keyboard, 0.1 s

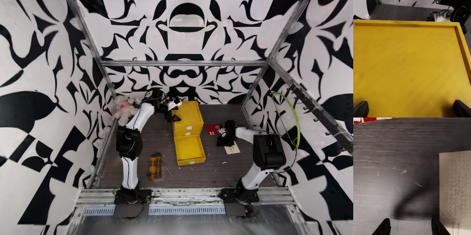R 338 875 455, -14 98 13, 99 13 7, 42. L 19 659 565, 83 55 14, 16 0 -99, 89. Camera 894, 1 78 63, 100 -2 0

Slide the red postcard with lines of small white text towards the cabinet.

R> x1
